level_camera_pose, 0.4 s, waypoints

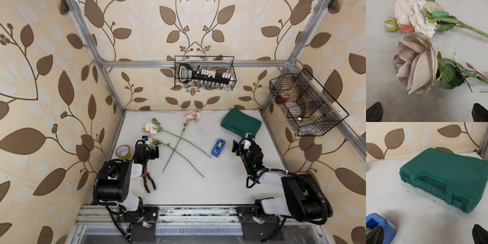R 350 786 487, 6 32 95, 100 5 -8, 93. L -223 853 490, 4 57 82, 100 -3 -3, 93. Camera 905, -1 77 64, 100 1 0
R588696372506532595600505492093 L444713373504557582600497497093

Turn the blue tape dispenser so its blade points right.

R574698373514576563595507469093
